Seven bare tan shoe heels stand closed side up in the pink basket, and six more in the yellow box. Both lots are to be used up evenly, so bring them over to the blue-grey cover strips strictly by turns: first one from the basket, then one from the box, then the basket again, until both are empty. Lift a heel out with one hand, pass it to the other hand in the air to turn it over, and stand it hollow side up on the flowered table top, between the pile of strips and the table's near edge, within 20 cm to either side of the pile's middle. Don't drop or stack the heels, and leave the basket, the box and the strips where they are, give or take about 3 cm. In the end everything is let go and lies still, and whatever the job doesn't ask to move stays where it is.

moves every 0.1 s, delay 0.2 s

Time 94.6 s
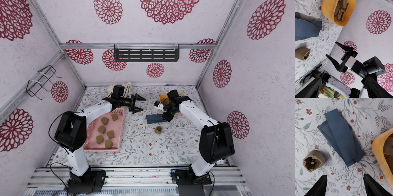C550 R532674353475594522554495584059 L494653360595530503526415545071

R531507518489530494500
R531507518489530494500
R531507517489531494500
R531507516488531494500
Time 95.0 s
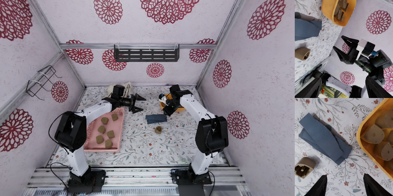C550 R538672362482596521575500566059 L494653360595530503526415545071

R531508515488530495500
R531509515488530495500
R532510513487530494500
R531511513487530494500
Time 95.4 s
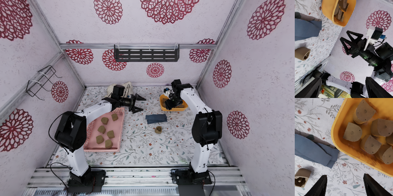C550 R544671371488597519591503542059 L494653360595530503526415545071

R530511516488530495500
R529512516490529495500
R524512509491522495500
R522514506494519496500
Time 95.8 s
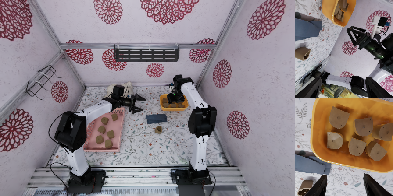C550 R550670381493598517599505516059 L494653360595530503526415545071

R520514505496517496500
R520514508499516496500
R520514511500515496500
R517514508499511496500
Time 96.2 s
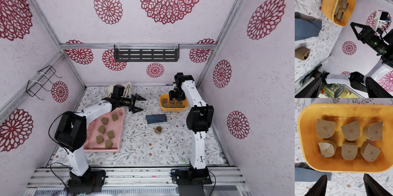C550 R553671384495598517600505499059 L494653360595530503526415545071

R513516507497507496500
R510519504495505495500
R509521501493504495500
R508523496491503495500
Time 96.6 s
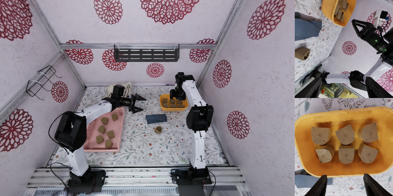C550 R554671387496598518599506491059 L494653360595530503526415545071

R507522494490502495500
R507520494491502495500
R507517493492501495500
R508515493493501495500
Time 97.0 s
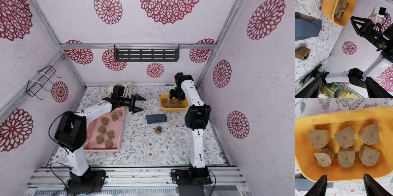C550 R554674388496599515599505489059 L494653360595530503526415545071

R508513493494501495500
R508513495495501495500
R508514495495501495500
R508514495495501495500
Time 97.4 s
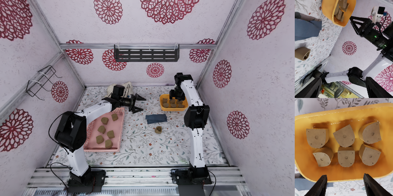C550 R554675387496599513599505488059 L494653360595530503526415545071

R507513496496500496500
R505509497497500497500
R503505497
R501503498
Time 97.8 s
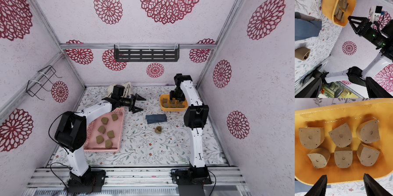C550 R556677387500600510599501488059 L494653360595530503526415545071

R500503498
hold
hold
R499498502
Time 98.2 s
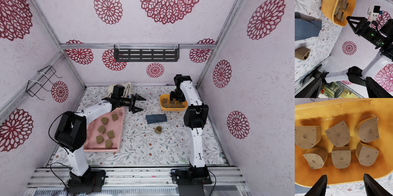C550 R556679386501600508599500488059 L494653360595530503526415545071

R499497502
R499497502
R500497502
R500497502
R499497502
R499497502
R499497502
R499498502
R499499501
hold
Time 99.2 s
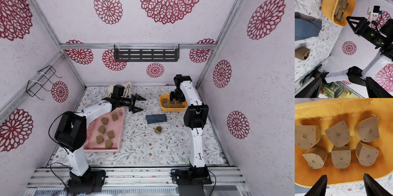C550 R556678386501600508599500488059 L494653360595530503526415545071

hold
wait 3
R495504505502499500500
R491508510505497500500
R490518510505497500500
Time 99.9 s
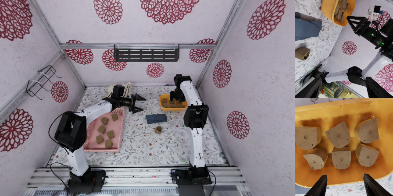C550 R556678387501600510599500488059 L494653360595530503526415545071

R490525509504496500500
R492518508504497500500
R496511510506498500500
R498510508505499500494
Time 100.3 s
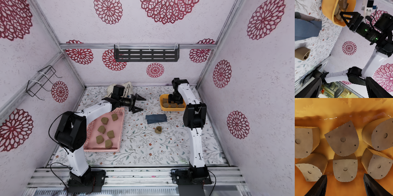C550 R554689387501600508600500490059 L494653360595530503526415545071

R499513504503499500494
R498508503503499500494
R498505502
R498500501502499500477
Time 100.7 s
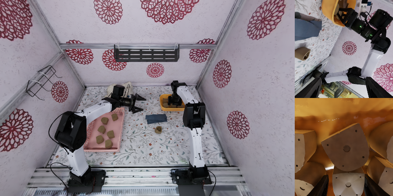C550 R554695388501600509600500490053 L494653360595530503526415545071

R498495501502499500478
R498492500501499500486
R499492498500499500486
R498477500503499500486
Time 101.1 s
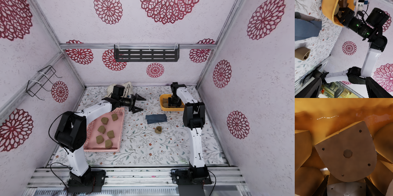C550 R554698387501600508600500491044 L494653360595530503526415545071

R498462503506499501490
R498461503507500501490
R499450506510500502490
R501444506511501503490
R497446504513499509490
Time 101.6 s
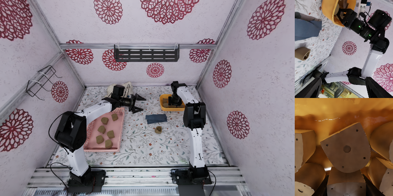C550 R554692388501599512600500491044 L494653360595530503526415545071

R490449501515497515490
R486452496517495519490
R485453495519494520490
R480454495522493521490
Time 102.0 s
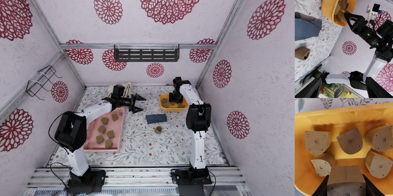C550 R551678386488596524599514494044 L494653360595530503526415545071

R476454494523492521490
R470456492524491522490
R466457492524490522490
R474466498519493516490
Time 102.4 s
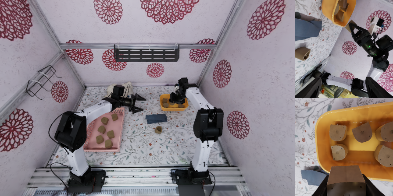C550 R546670380471589535595531501044 L494653360595530503526415545071

R475467498519493516490
R474468494520494518490
R471469484520493520490
R469463483522493522490
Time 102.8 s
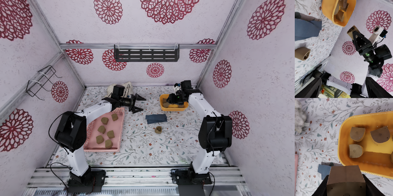C550 R540665376455578544589544512044 L494653360595530503526415545071

R467459487524493522490
R465461486525493523490
R464463485525492523490
R464463484525492523490
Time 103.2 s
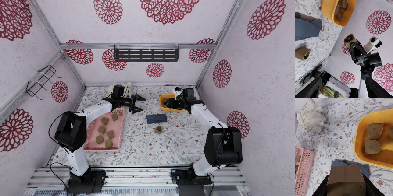C550 R533661367440561552579557523044 L494653360595530503526415545071

R465461486525493523490
R465459485526493523490
R466463487525495523490 L500504496493500504500
R468466488524496522490 L500508493486500508500
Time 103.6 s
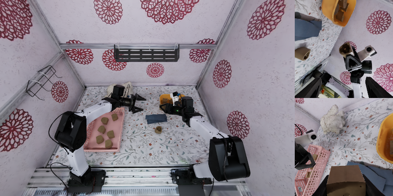C550 R523659359427540556565567536044 L494653360595530503526415545071

R477467494520497517490 L500508493486500508500
R481467496519498516490 L501508493485500509500
R484471497517498515490 L501509493485500509500
R483479493514498513490 L502507495486500509500
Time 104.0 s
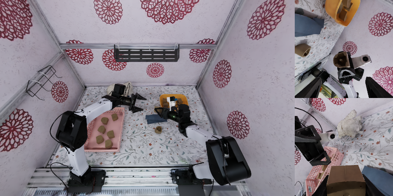C550 R515655355420519557552571548044 L495652359594535500530421553071

R485482493512498512490 L501506494487500509500
R491480496511499509490 L500507494489500507500
R493482500510501508490 L501507493493500505500
R494486502508501508490 L501508494496500504500
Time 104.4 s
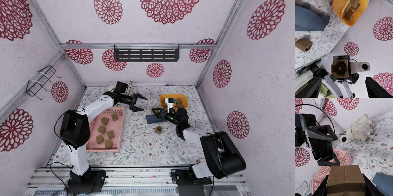C550 R509653352417506555542572555044 L496651359592540496534429562071

R492491502507501508490 L503506495498500503500
R493494502506501507490 L504504496
R493492502506501507490 L504503497499500501500
R496489502506501506490 L502503498
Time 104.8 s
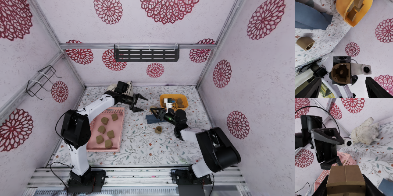C550 R507653353416501554538573557044 L497652359591541495535430562071

R499489501506502505490 L501503499
R501488501505502504490 L500503498
R501490501505502503490 L500503498
R501492500503501502490 L500504498
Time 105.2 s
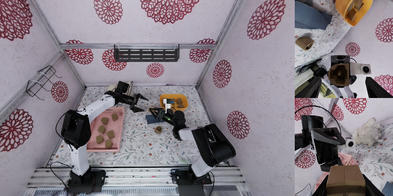C550 R506653353416497554536573559044 L497652359591541495535430562071

R501493500503501502490 L500504498
R500495500 L500504498
R500497500 L500503498
L500503498
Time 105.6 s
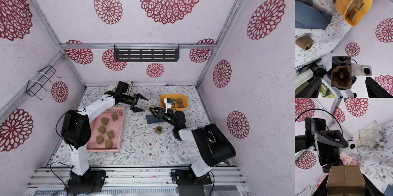C550 R506651353416495555535572560044 L497652359591541495535430562071

L499503498
L499502499
hold
hold
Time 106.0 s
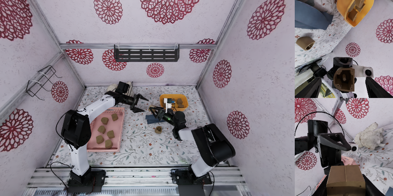C550 R506650353417494555535571561044 L497653358591542495535431563071

hold
L508498498501500500500
L516496495503499500500
L524496490502500499500
L528495486
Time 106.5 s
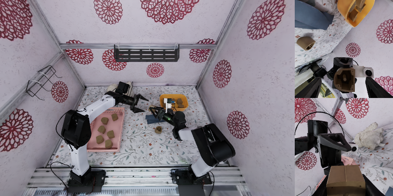C550 R506651353417494555535571561044 L499653358590542495536431563071

L521492489501499499500
L514490493
L506487498502498498460
L501486501503499498460
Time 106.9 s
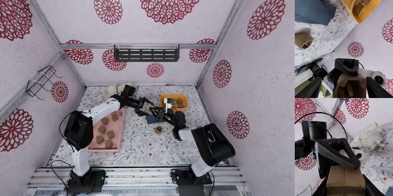C550 R506651353417494555535571561044 L507656352590543492538433564071

R502498502 L499487500502499498477
R502496503 L498488499502500498486
R502496503 L499488498502500498486
R502496503 L499488498502500498486
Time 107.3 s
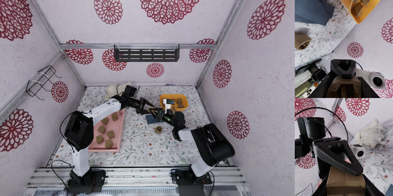C550 R505652352416495554534572560044 L508656353590543493537432564044

R504491501503501501528 L499488498
R506488500504500501528 L499488499
R511489495504500501520 L492493504500500501490
R514489489504498501500 L484502511498499505490
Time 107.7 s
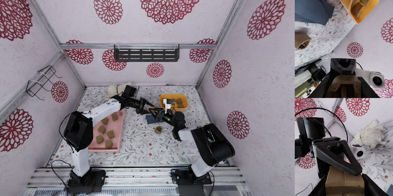C550 R506652352416495554534572560070 L508654352590543494536432563044

R519493485502497500500 L477513502501500512490
R523499484500497500500 L473519491506502517490
R518501491494496500500 L479520486512503521490
R509499496490494501500 L485511488517504522490
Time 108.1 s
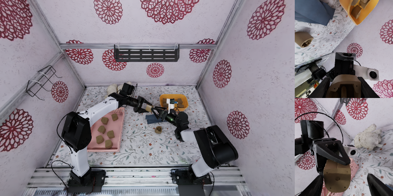C550 R513650352418493557536571561071 L502654353587549495540434564044

R502498498484491503500 L490509491520505523490
R500499499479490505500 L493512492520506524490
R501500499475490506500 L493514494520506525490
R501502498473490506500 L492515495519505525490
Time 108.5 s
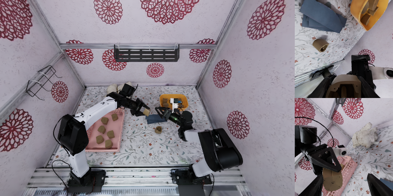C550 R516649353416497555533578554071 L499657348575566500556436552044

R501504499471490507500 L491514496519505525490
R501508499470489507500 L491513497519505525490
R501507499469489507500 L491517499519505525490
R501507498469489507500 L492521500518505526490
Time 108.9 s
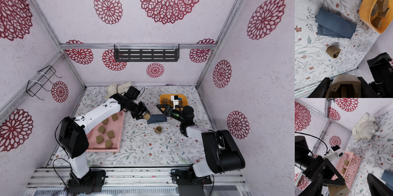C550 R517649355413504550525590536071 L499662343558581506573444540044

R501507498469490508500 L492521501518504526490
R501508498469490508500 L491520501518504526490
R502507498470490508500 L490520502518504527490
R502503499471491508500 L489521503518504527490
